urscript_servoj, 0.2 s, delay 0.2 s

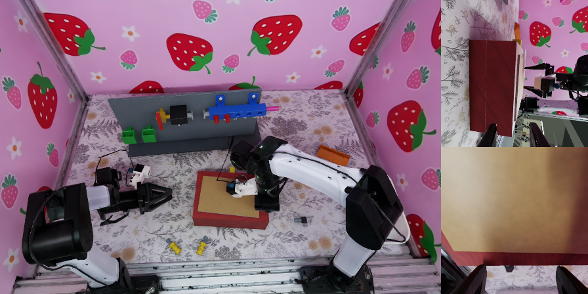R joints 44 102 77 -76 7 -37, 219 -126 97, -4 -19 -98, 99 -16 -1, 70. L joints 10 95 32 -18 80 -8, 252 180 91, 18 -97 -18, 3 -18 98, 30. Camera -90 42 874, 55 -4 -84, -5 -100 1
servoj([0.7620, 1.7747, 1.3508, -1.3309, 0.1222, -0.6543]) # right
rq_move(64) # right
servoj([0.1784, 1.6663, 0.5656, -0.3068, 1.3938, -0.1420]) # left
rq_move(174) # left

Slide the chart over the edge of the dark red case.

servoj([0.7611, 1.7806, 1.3466, -1.2947, 0.1236, -0.6628]) # right
rq_move(63) # right
rq_move(173) # left
